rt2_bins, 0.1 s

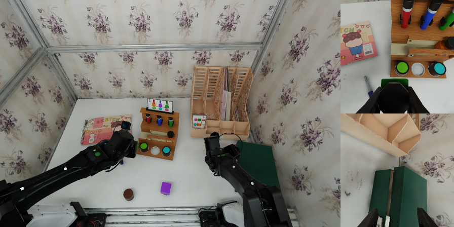R 272 -384 105, 48 -70 -52, -1 -60 80, 51. L 289 99 175, 72 -17 -68, -19 -98 4, 34. Camera -127 -76 873, 65 -1 -76, -2 -100 0

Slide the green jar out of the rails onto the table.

0 128 128 128 128 128 128 106 115 123 118 127 128 123 255
